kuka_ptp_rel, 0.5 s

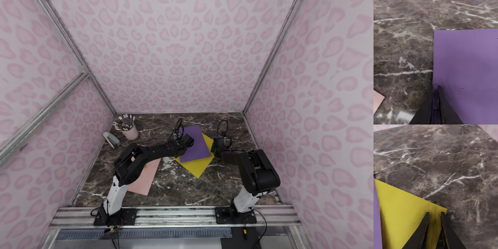R joints 9 100 39 15 21 21, 399 -294 15, 68 -23 -69, -32 -95 -1, 18. L joints -48 128 89 -25 -37 -50, 414 3 22, 66 15 -74, 20 -98 -2, 8. Camera -47 -60 802, 64 0 -77, -1 -100 0

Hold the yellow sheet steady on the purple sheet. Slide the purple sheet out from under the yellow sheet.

R: PTP_REL {A1 -0.10, A2 -0.09, A3 0.34, A4 -0.77, A5 -0.23, A6 0.08}
R: GRIP(16.8)
L: PTP_REL {A1 -1.88, A2 -13.68, A3 -21.60, A4 9.30, A5 1.29, A6 2.80}
L: GRIP(2.1)
